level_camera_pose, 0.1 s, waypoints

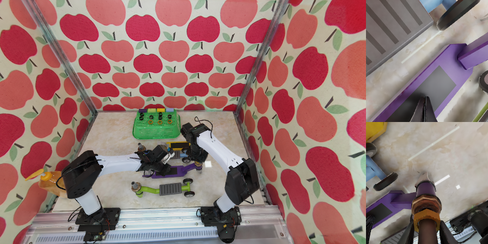R 96 734 370, 13 99 0, 87 -12 -48, 29. L -67 846 364, 46 87 17, 75 -29 -59, 0. Camera 879, 2 75 66, 100 -2 0
R524684342513599500587488452029 L483711341546587517575471441000

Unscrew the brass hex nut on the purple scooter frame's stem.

R524683343514599500587487548019 L479717338539591512578475443000
